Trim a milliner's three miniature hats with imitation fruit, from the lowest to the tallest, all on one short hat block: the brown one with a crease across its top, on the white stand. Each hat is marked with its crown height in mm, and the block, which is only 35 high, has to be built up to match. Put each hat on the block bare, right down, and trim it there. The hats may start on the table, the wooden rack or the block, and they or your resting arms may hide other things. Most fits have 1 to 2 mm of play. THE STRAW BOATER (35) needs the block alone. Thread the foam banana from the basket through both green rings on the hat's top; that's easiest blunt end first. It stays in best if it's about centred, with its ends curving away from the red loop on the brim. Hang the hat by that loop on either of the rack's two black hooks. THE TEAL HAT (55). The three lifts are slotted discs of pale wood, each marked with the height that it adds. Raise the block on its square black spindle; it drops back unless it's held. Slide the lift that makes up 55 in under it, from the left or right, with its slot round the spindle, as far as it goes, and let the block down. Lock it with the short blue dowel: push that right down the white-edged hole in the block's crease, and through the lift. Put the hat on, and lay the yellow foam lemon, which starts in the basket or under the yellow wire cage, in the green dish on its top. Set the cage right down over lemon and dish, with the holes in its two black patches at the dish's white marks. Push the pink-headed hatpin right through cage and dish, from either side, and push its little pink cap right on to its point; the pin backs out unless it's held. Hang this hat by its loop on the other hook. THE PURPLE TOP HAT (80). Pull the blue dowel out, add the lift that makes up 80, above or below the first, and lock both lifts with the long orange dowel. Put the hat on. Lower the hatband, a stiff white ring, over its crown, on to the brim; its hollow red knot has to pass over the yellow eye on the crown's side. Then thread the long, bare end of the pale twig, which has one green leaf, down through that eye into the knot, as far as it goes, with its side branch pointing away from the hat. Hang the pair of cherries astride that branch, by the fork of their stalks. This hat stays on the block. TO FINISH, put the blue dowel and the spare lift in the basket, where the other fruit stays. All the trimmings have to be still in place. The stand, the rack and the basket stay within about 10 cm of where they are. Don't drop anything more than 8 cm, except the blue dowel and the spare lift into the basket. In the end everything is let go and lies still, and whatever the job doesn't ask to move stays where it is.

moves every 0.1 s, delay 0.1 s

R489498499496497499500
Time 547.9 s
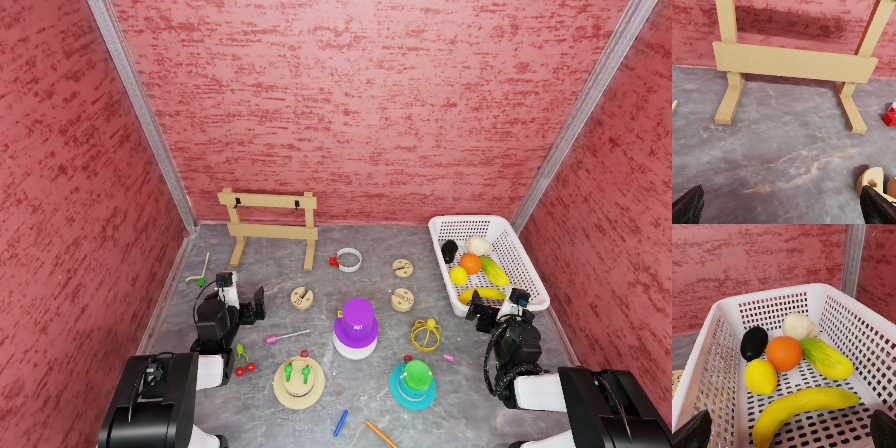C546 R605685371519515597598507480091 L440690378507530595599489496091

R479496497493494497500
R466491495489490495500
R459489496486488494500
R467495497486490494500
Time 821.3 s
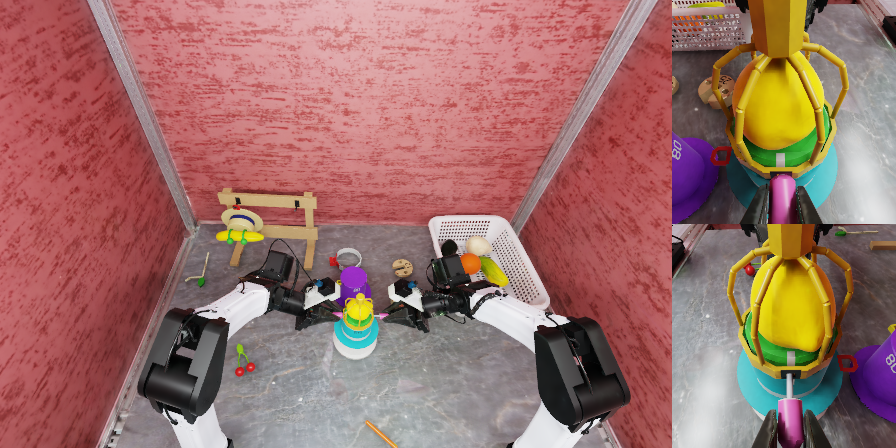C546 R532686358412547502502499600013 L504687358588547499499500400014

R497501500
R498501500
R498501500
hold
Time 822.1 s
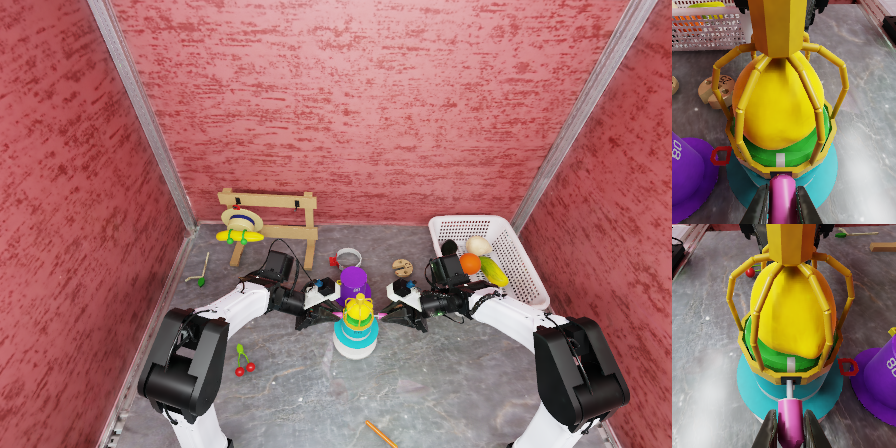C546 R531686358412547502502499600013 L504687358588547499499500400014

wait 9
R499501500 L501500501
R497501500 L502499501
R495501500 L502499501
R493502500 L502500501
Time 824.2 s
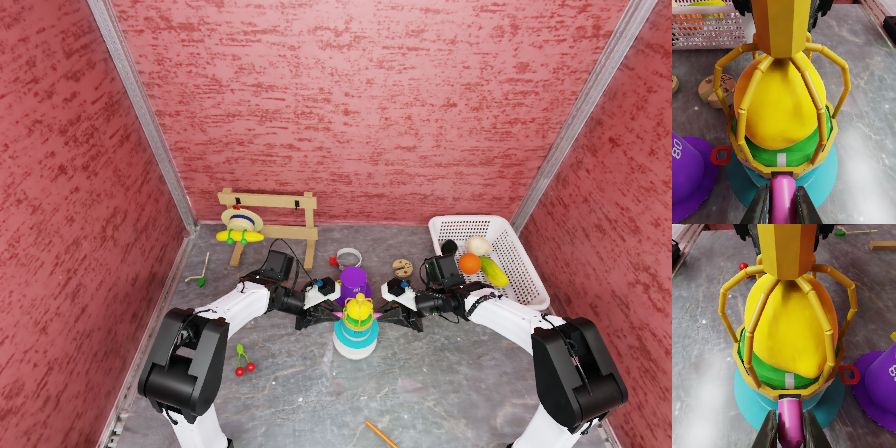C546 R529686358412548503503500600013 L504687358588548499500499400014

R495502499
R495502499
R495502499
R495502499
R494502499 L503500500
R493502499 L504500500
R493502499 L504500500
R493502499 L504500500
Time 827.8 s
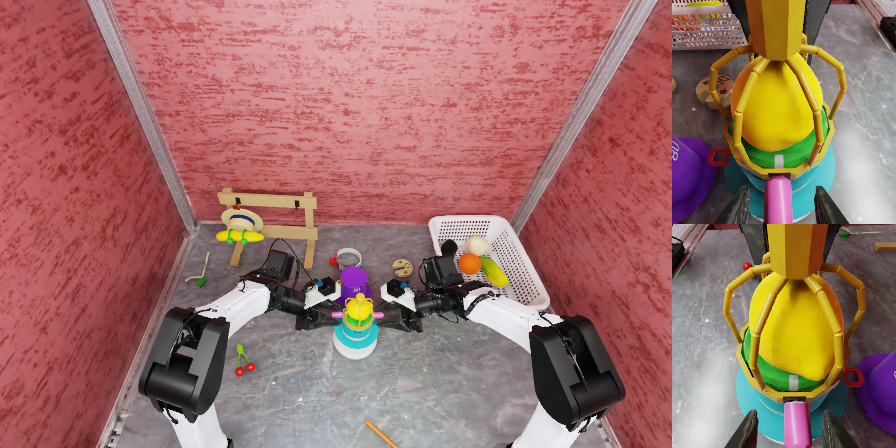C546 R529686358412548501501500600035 L503686358588548499499499400036

R524467496499501498500 L478471494
R512467492498502495509 L487477484501497499500
R502469489497504492509 L494481479501495499500
R493468490495508486505 L500487470501489498500
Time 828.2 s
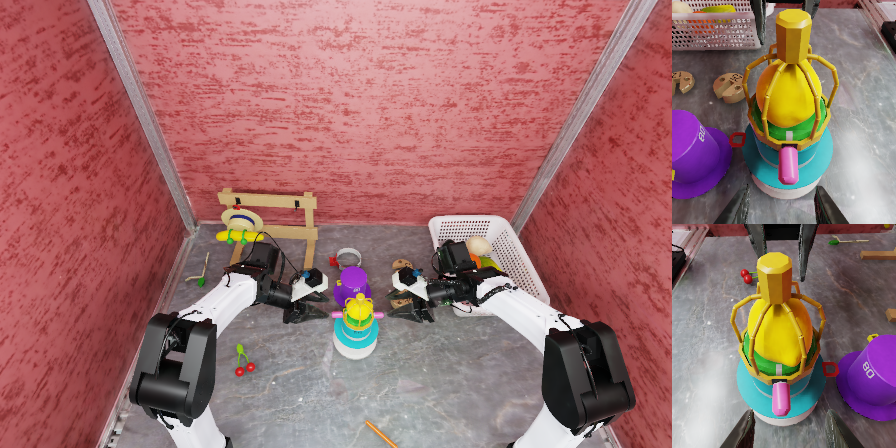C546 R534676360413549503503498600041 L496680358588548502502500400036

R487467492493512480500 L503493468501483498500
R490475494493511483500 L504496479501485499500
R493480494492515480500 L506494483503481499500
R496485494491518477500 L506494484504476498500
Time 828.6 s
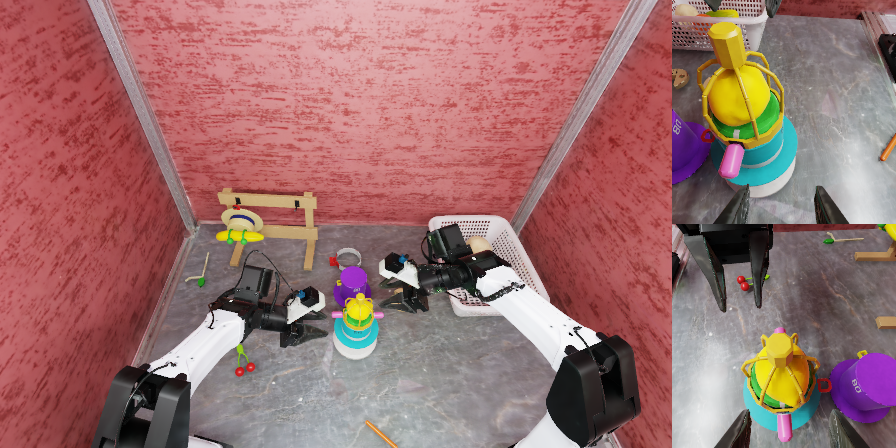C546 R528665359419558507507498600043 L496678346588545511513499401036

R493484495491520474500 L505498471503471498500
R490486494491520473500 L505491473504468497500
R494501496489522471500 L503488480504465496500
R498511496488523470500 L500490482503462495500
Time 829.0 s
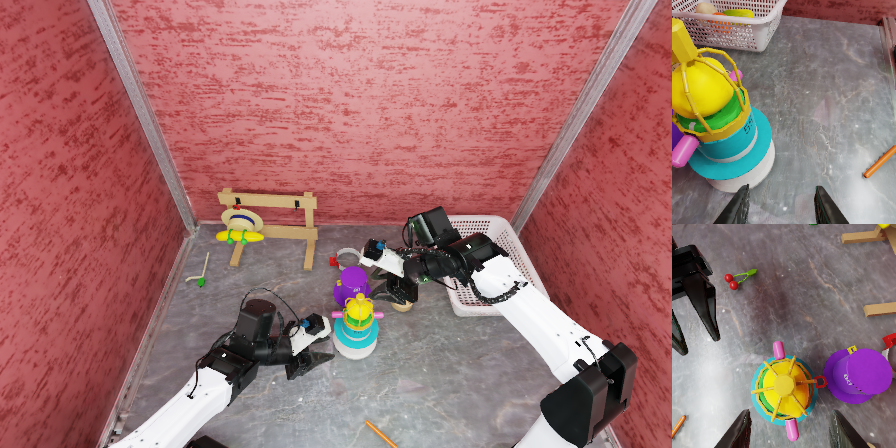C546 R521654358432572515519498598043 L499678332585545528531501405036

R503514495489522472500 L496495483501460495500
R506512495491520474500 L492497484501457495500
R512511496493515481500 L485500487500455496500
R515510497495511486500 L479503489500453496500
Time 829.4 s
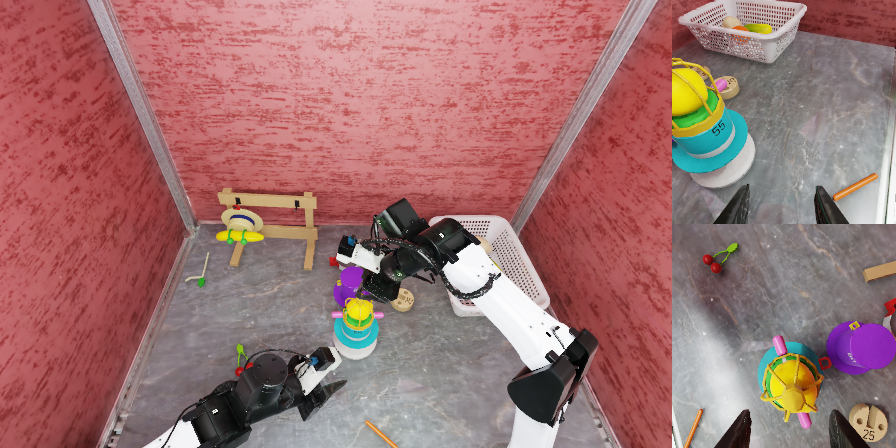C546 R515653358453586518534499594043 L505674315579539547551502414036

R516511497496508490500 L473505503500458497500
R512508499498506493500 L468502506503459496500
R508506501500504495500 L466498507504462495500
R506505501500503495500 L470494501505467494500
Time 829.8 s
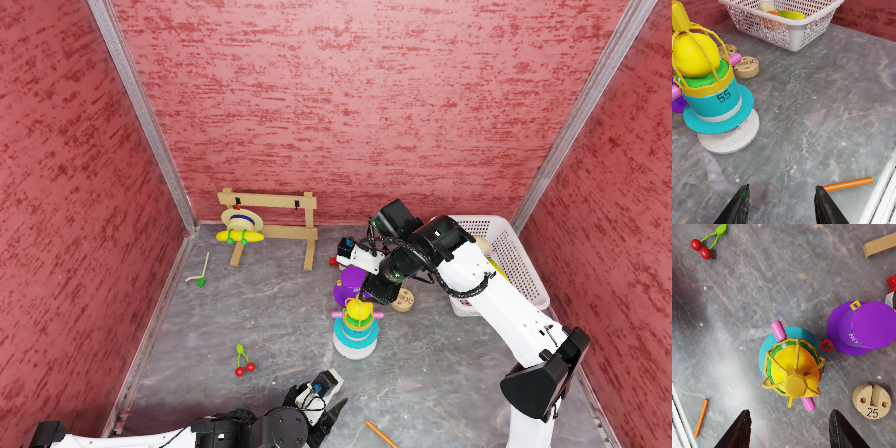C546 R518655357458589517538500593043 L503678309565542563569502428036

R505505501500503496500 L473489503505471493500
R503504500500502497500 L474486506505474492500
L475488507506478492500
L477489506506482493500
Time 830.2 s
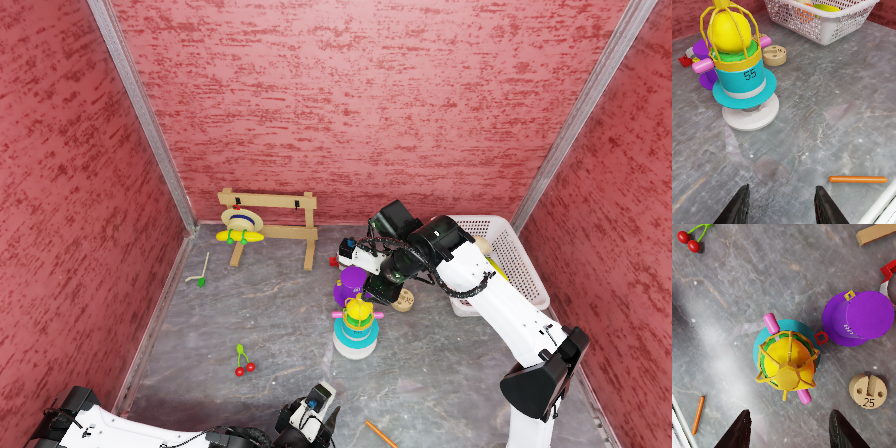C546 R520656357462591518541499591043 L498679306552543574581503441036

L480489505506485493500
L482488504506486493500
L483488503506488493500
L484488503507489494500
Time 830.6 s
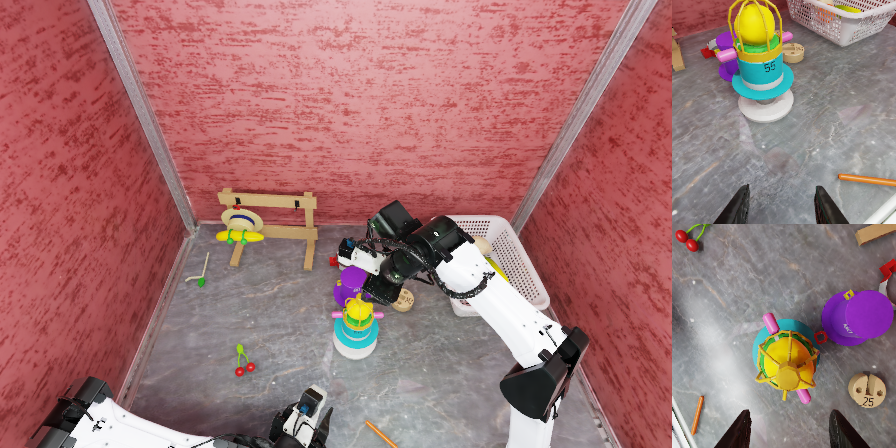C546 R520656357462591519541498591043 L495679304545542579586502449036

L487487505507491494500
L490486507507493494500
L492485507507494494500
L494485507507496494500
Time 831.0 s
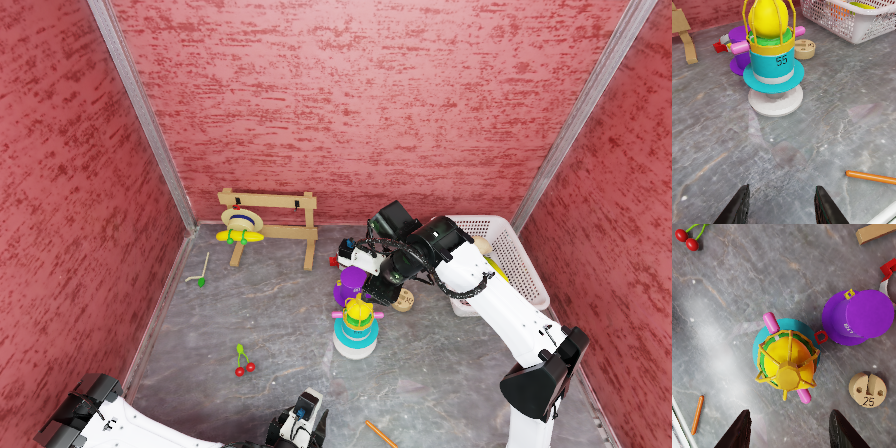C546 R520656357463591518541498591043 L492680304541543581589502454036

L496485506508496495500
L496485506508497495500
L497487505507497496500
L498489504506498497500
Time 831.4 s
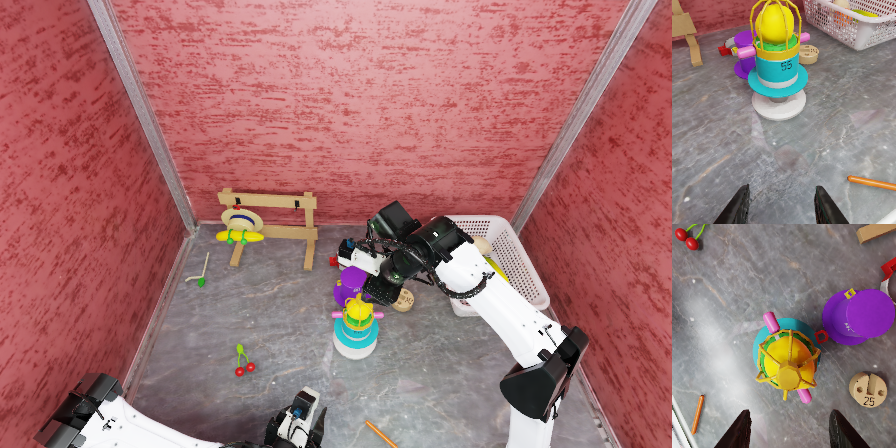C546 R520656357463591518541498591043 L492679305540540582590501456036

L498492503504498498500
L499495502503499499500
L500497501
hold
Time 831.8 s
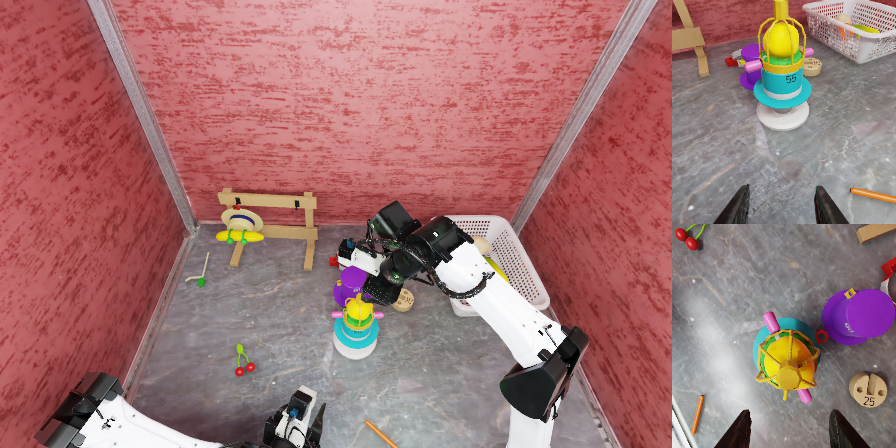C546 R520656357463591518541498591043 L491676306539535585591501458036

hold
hold
hold
R495508501
R492515503500499501500
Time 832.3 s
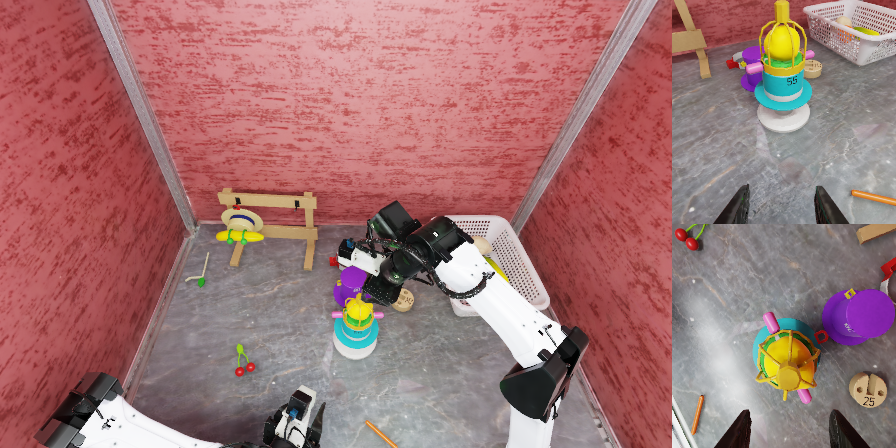C546 R519656357463591518541498591043 L491676306539535585591501458036

R493515503
R493511504
R493507505502500502500
R493507504
